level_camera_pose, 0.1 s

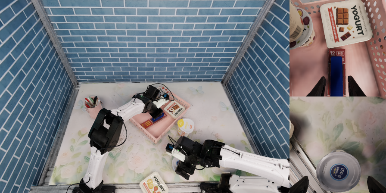R 190 788 234, -21 97 12, 48 -1 88, 92. L 93 789 534, 46 84 30, 56 -1 -83, 39. Camera 874, 1 77 64, 100 -1 0
R548697308479597512548499588092 L523697383546584530556499417039

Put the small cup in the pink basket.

R546700309478597514548499587092 L513683367547586518553489416039
